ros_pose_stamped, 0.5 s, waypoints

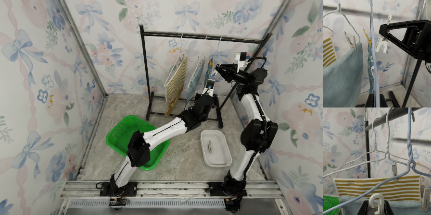R 510 -239 467, 41 90 16, 91 -41 -3, 15. L 399 -178 408, 92 -38 4, -38 -92 6, 3. Camera -119 76 893, 63 -1 -78, 0 -100 1
right_pose: {position: {x: 0.5099, y: -0.2395, z: 0.4671}, orientation: {x: -0.552, y: -0.340, z: -0.634, w: 0.421}}
right_gripper: {position: 0.0154}
left_pose: {position: {x: 0.3989, y: -0.1777, z: 0.4084}, orientation: {x: 0.685, y: -0.115, z: 0.702, w: 0.159}}
left_gripper: {position: 0.0031}

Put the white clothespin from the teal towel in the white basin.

right_pose: {position: {x: 0.4712, y: -0.2941, z: 0.4400}, orientation: {x: -0.619, y: -0.315, z: -0.596, w: 0.403}}
right_gripper: {position: 0.0000}
left_pose: {position: {x: 0.3990, y: -0.1761, z: 0.4107}, orientation: {x: 0.684, y: -0.114, z: 0.703, w: 0.160}}
left_gripper: {position: 0.0000}
